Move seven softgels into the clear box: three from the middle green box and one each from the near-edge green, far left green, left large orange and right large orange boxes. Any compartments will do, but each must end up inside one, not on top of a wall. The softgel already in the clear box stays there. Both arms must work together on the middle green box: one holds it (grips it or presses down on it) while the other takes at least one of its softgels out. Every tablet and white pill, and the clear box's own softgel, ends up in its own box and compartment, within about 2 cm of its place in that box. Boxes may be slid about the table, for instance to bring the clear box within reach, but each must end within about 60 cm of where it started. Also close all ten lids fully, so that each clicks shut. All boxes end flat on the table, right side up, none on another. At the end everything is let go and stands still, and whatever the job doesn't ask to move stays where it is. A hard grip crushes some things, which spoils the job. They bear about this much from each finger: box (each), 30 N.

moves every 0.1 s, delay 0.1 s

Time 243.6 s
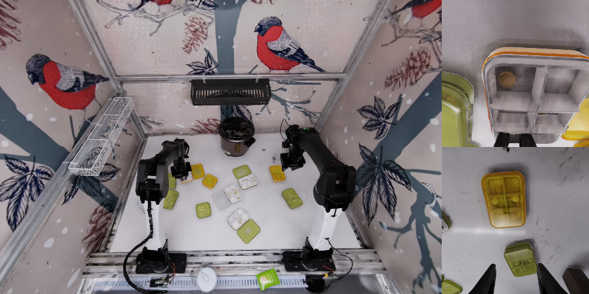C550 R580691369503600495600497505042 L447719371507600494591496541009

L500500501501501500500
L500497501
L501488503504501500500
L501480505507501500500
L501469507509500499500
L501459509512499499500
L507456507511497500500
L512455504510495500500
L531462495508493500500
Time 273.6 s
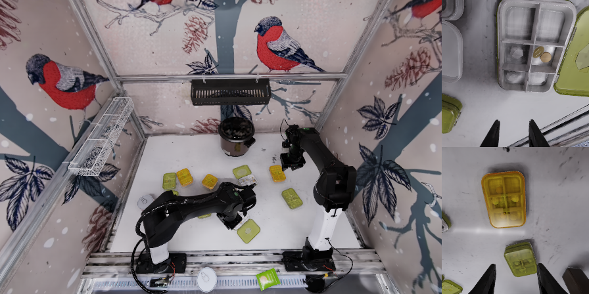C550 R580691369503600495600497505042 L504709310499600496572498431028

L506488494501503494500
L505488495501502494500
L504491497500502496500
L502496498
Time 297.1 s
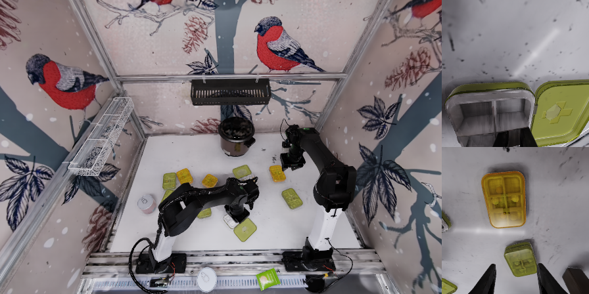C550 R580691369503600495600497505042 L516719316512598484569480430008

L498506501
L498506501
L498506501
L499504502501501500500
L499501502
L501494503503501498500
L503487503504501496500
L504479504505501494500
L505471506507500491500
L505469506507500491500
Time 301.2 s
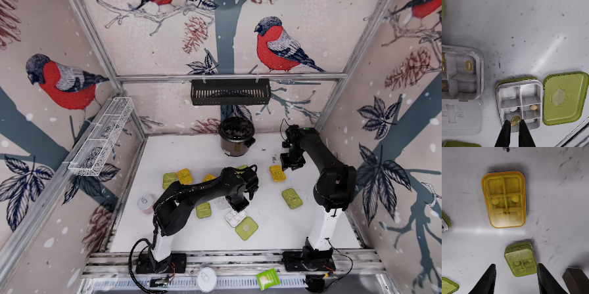C550 R580691369503600495600497505042 L515708331513599495558488420008

L488503533504511508500
L492508522502508506500
L495511512501505503500
L498511507500502502500
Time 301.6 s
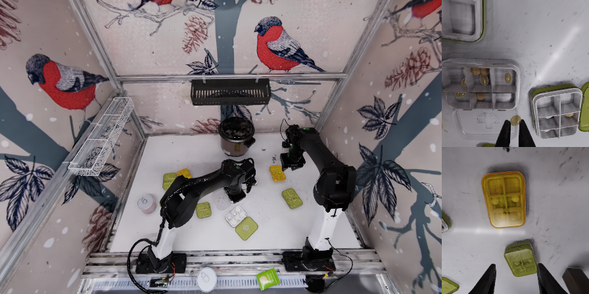C550 R580691369503600495600497505042 L512711339506600497552494415008

L500506506
L501503506
L501502506
L501501506
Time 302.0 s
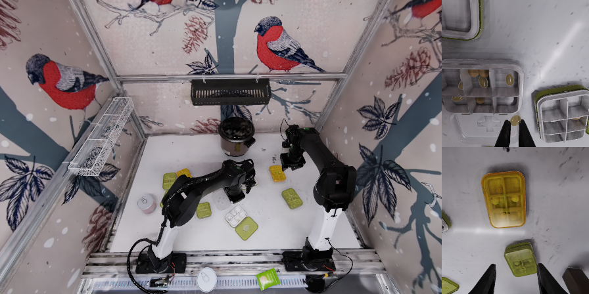C550 R580691369503600495600497505042 L512712339505600496552494415008

L501501506
L501501505
L502501505
L502500504
L502499503
L502498502
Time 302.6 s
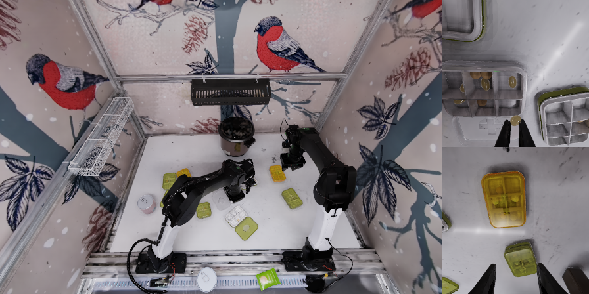C550 R580691369503600495600497505042 L512713340505600496552494415008

L502497502
L502498501
L501498500
hold
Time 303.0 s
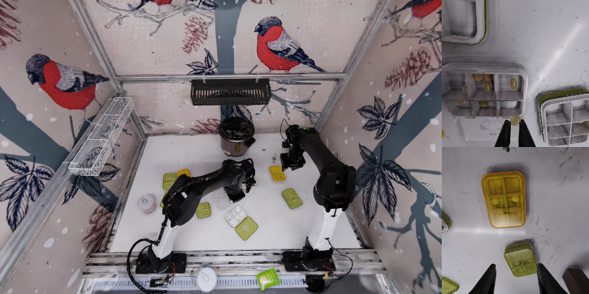C550 R580691369503600495600497505042 L512712340506600497552495415008

hold
L500501500
L500502500
L499505500
L499507500499500501500
L498510500
L497512499498500502500
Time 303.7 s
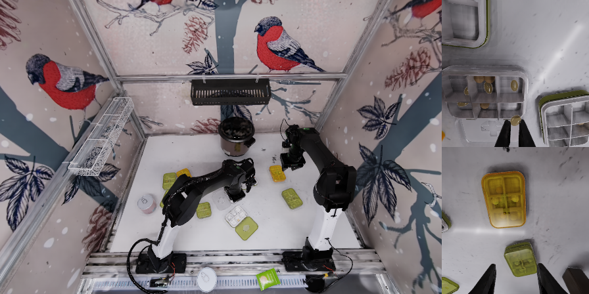C550 R580691369503600495600497505042 L513713341506600497552495415008

L497511499
L497509499498500502500
L497507499498500502506
L497506498498500502507
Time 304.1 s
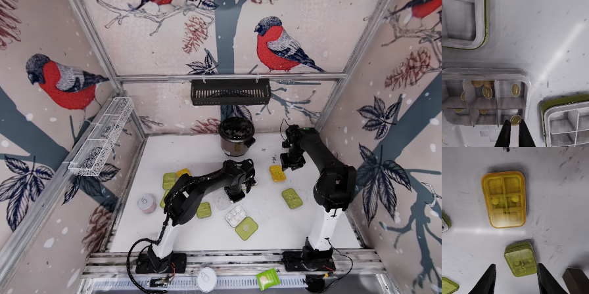C550 R580691369503600495600497505042 L513715341505600496552494415009

L497504498499500501505
L498501498
L498501498
L498501498
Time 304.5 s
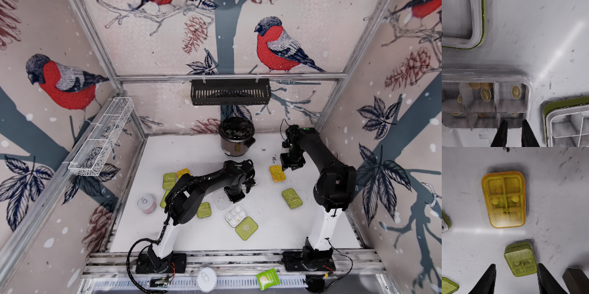C550 R580691369503600495600497505042 L512716341504600496552494415013

L498501498
L498501498
L498501498
L498501498
L499501499
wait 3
L500495500501500499500
L501491501501500498500
L503480502503499496500
L504470504505499494500
L505467500505498494500
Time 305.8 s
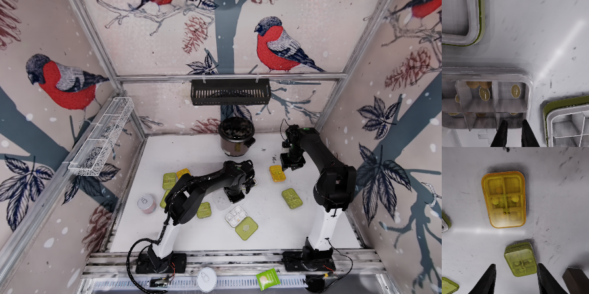C550 R580691369503600495600497505042 L512715341505600496552494415013

L505467495504497495500
L507476478502496497507
L510485462500494498507
L515490438499494499500
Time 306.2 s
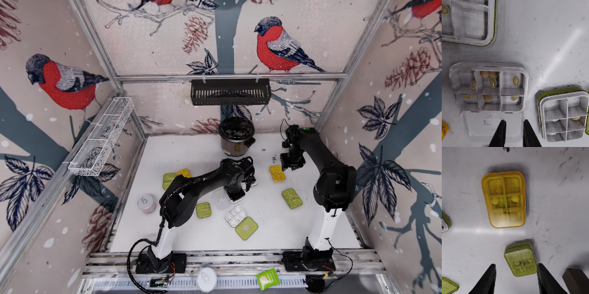C550 R580691369503600495600497505042 L513709338508600499554495416019

L521490423499494498500
L524489418500495496500
L525489419500495495500
L522491433501496495500
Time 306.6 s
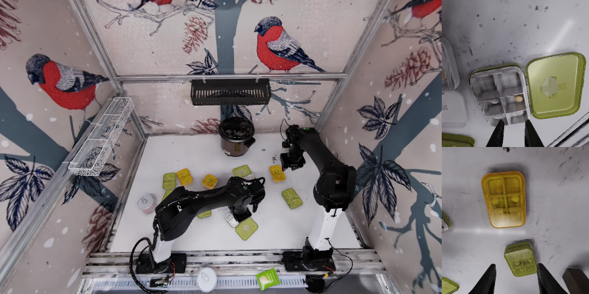C550 R580691369503600495600497505042 L518709311506600497552494415020

L519493445500497495500
L513501463500497496500
L510507475500497496500
L507509488500497496500
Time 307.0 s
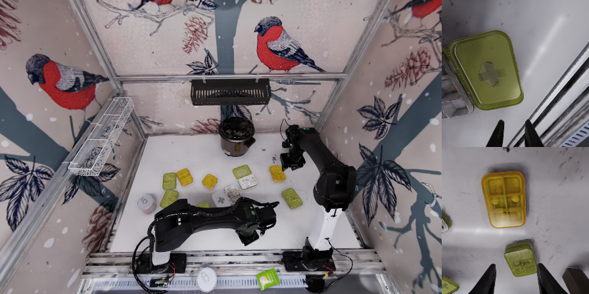C550 R580691369503600495600497505042 L522710295506600496550494414020

L507508494501498496500
L508504496501499496500
L508500496501499496500
L507499496
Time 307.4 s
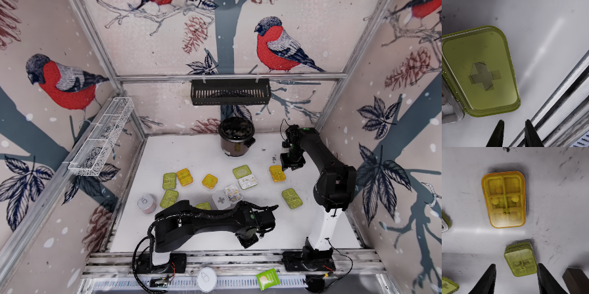C550 R580691369503600495600497505042 L522713295508600497551493414020

L505498496
L504498496
L503498496
L502498497
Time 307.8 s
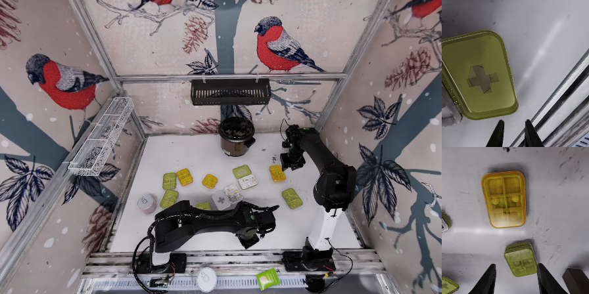C550 R580691369503600495600497505042 L523713295510600497551493414020

L501498499
L501497500
L501497500
L501497500
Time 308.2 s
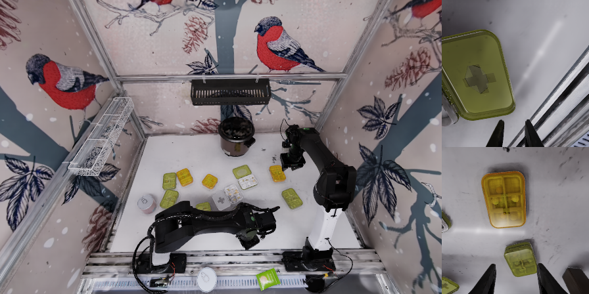C550 R580691369503600495600497505042 L523713294510599497552493415020

L501497500
L501497500
L501498501
hold
hold
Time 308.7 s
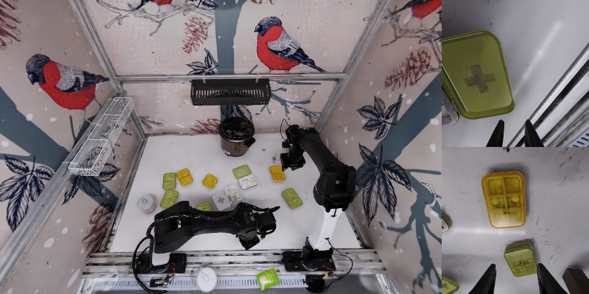C550 R580691369503600495600497505042 L523713294511599498552492415020

hold
L502501502500501501500
L504503504
L505506505499501502500
L505511505499500504500
L502518503498501506500
L499523501498501508500
L496523501498501508500
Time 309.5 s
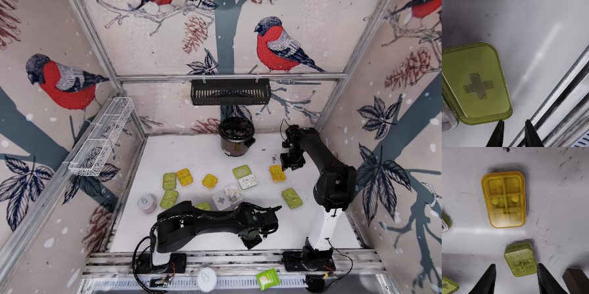C550 R580691369503600495600497505042 L525715295509600497552493415020

L498520501498501507500
L499517502498501506500
L499515501498501505500
L498513501498501505500
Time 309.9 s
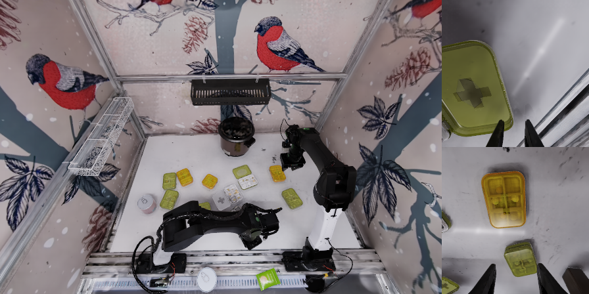C550 R580691369503600495600497505042 L525718295506600496552494415020

L497510501498501504500
L498509501499501504500
L497509501499501504500
L497509501499501504500
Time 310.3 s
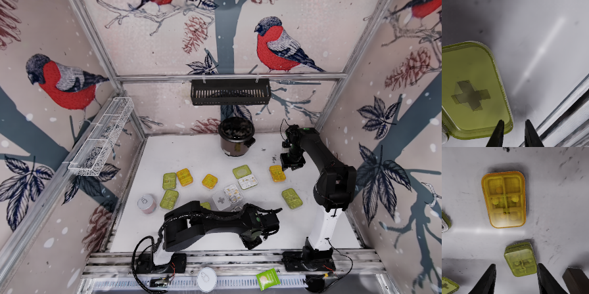C550 R580691369503600495600497505042 L526718295506600496552494415020

L497508501499501504500
L497505501
L498502501
L498502501
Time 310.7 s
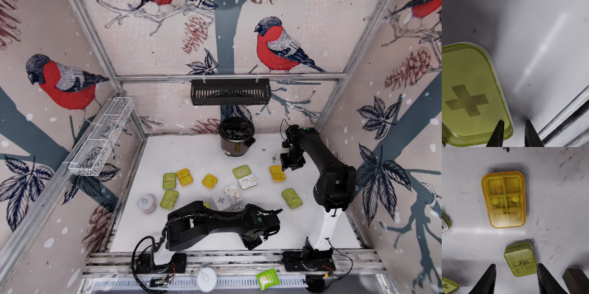C550 R580691369503600495600497505042 L525720295503600496551495414020

L498502501
L498502501
L498502500
L498502500
L499502500
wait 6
L499501500500499500486
L499501500500499500486
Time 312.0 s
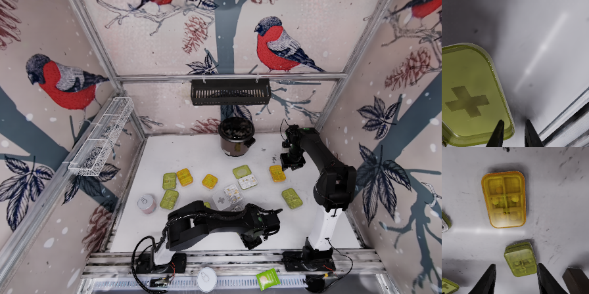C550 R580691369503600495600497505042 L525720296502600497551496414012

L500501498499500500494
L500501497
L500501497
L500501498
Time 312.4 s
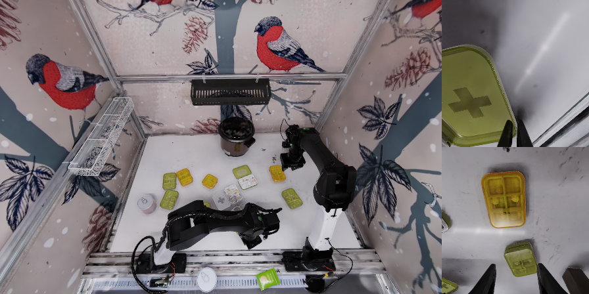C550 R580691369503600495600497505042 L525720296502600496552496415004

L502495498500500498500
L503489498501500496500
L505483498501500494500
L506478498500500492500
L506477496497501491500
L507476494494502490500
L508471492488503486500
L508467492483503483500
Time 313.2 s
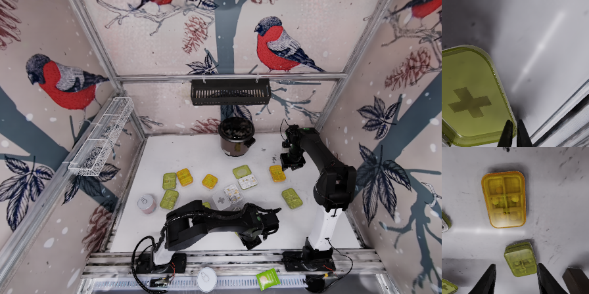C550 R580691369503600495600497505042 L525719293504599490551489415004

L507461495479503479500
L508458496477503476500
L508459496476503473500
L509460497476503471500
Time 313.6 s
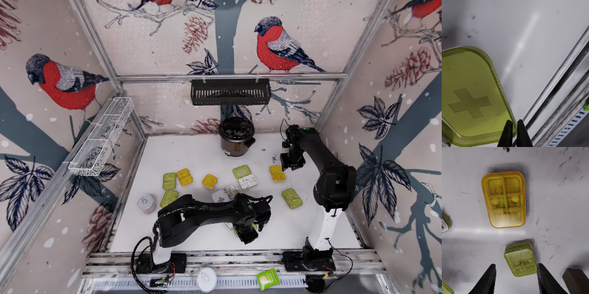C550 R580691369503600495600497505042 L523714294518593468550463421004

L509461498477504470500
L510460499478504468500
L509460501479504467500
L507460502479503467500
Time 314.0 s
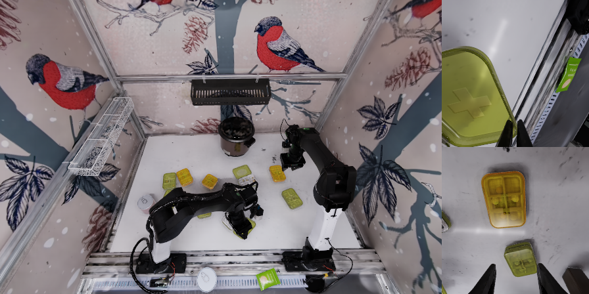C550 R580691369503600495600497505042 L522709296537577448541436435004

L505463505481503468500
L504467507482502469500
L502474506485502474500
L500482504486501480500
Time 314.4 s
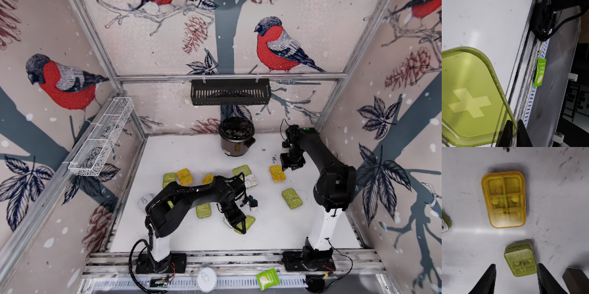C550 R580691369503600495600497505042 L521705300553556437525418449004

L499489500490501487500
L499492499493501491500
L500494498496501493500
L501495498497500495500
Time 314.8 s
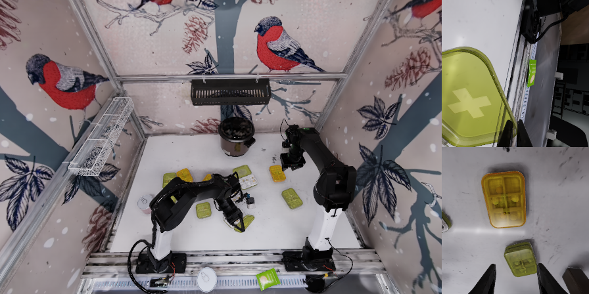C550 R580691369503600495600497505042 L520706301557547432520413455004

L501495498498500496500
L501494499498500496500
L501494499499500496500
L501493499499500496500
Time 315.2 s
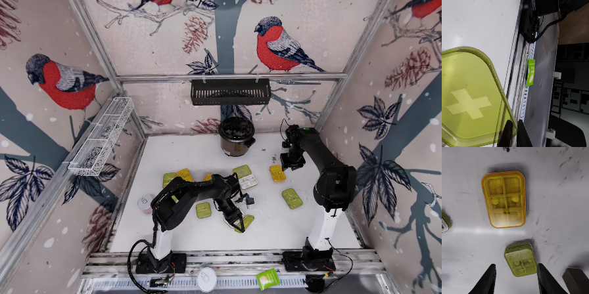C550 R580691369503600495600497505042 L520706301557546432519412457004

L501493499499500497500
L501493500499500497500
L501493500499500497500
L501493499
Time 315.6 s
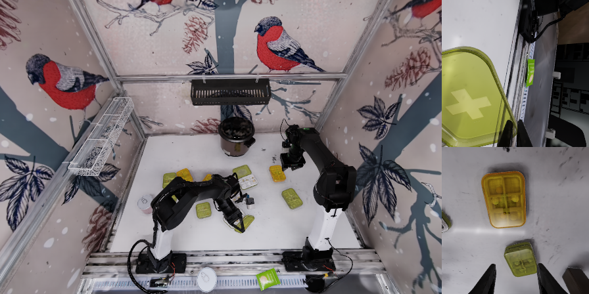C550 R580691369503600495600497505042 L520706301557545432518412457004

L501494499
L501495499
L500496500
L500497500
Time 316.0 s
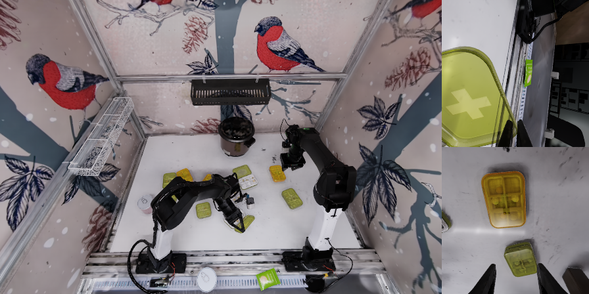C550 R580691369503600495600497505042 L520705301558544431517411458004

L500497500
L501498500
L500498501
L500498501
L500498500
L501498500
L501498501
L501498501
L501498501
L501498501
L501498501501500500510
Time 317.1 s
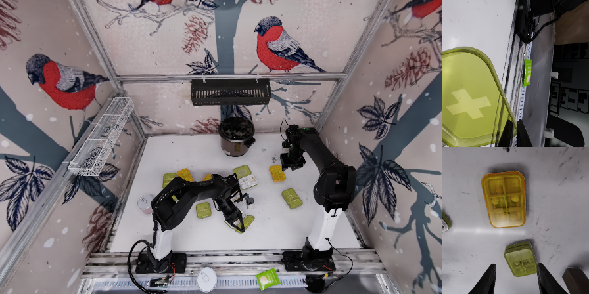C550 R580691369503600495600497505042 L520705300558544431517411458004

L501499500501500500510
L500499500500500500507
L500500500
hold
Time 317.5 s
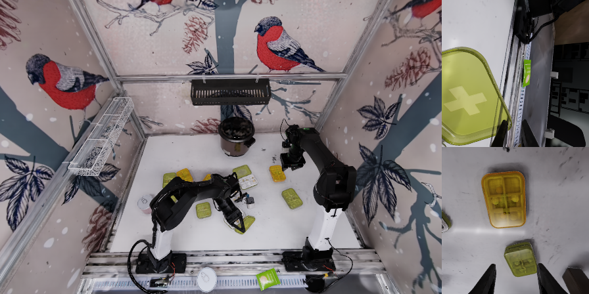C550 R580691369503600495600497505042 L520704300558544431516411457013

hold
L499499503500498500530
L497496505501497500530
L492490510502495500516
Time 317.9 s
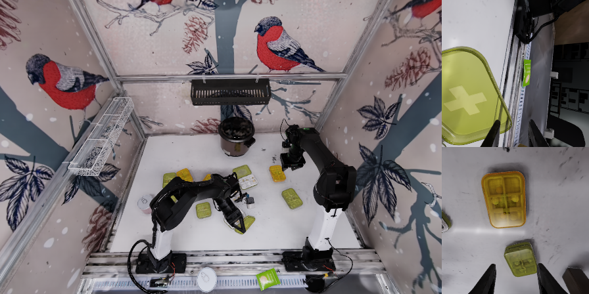C550 R580691369503600495600497505042 L520704301558544432517411458042

L488486514503493500500
L487491513504493504500
L488499509505493509500
L491509506509494517500
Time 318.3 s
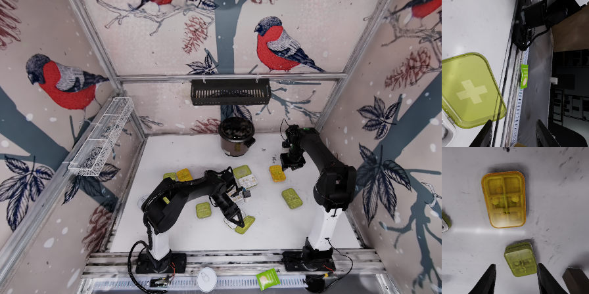C550 R580691369503600495600497505042 L518698305564545438518413455042

L494515506514494523500
L498515509522493528500
L503512511528493530500
L508506515532493529500
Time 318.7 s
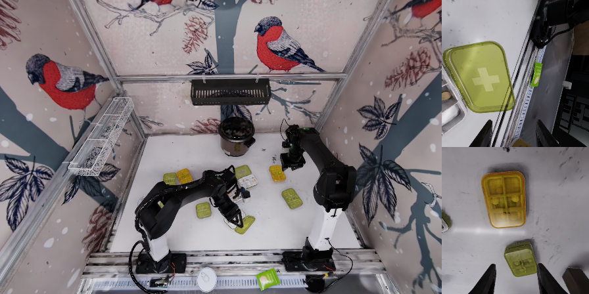C550 R580691369503600495600497505042 L517700305553567448539426445042

L509503519534492529500
L507503519534490529500
L504504518534490530500
L503505517534489530500
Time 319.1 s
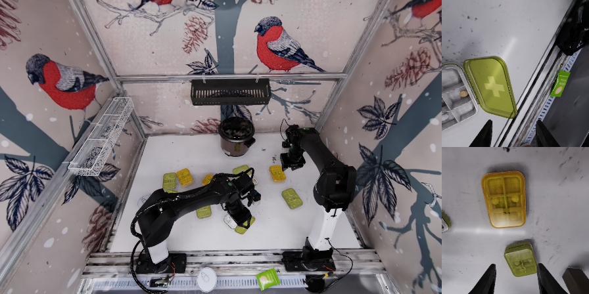C550 R580691369503600495600497505042 L523696305536589474553457427042

L503507517533489530500
L503511515532489530500
L502510514532490529500
L501510511528492526500
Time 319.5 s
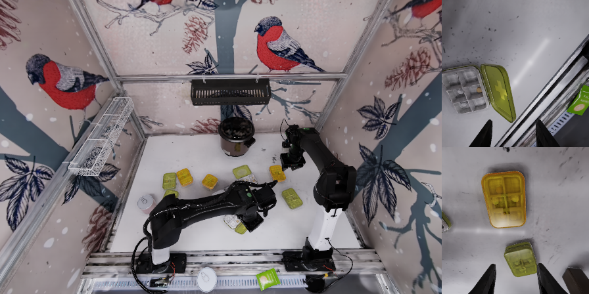C550 R580691369503600495600497505042 L528695304514599501563491423042

L499508509524494523500
L496508507517496518500
L494508506512498515500
L493507506509499511500
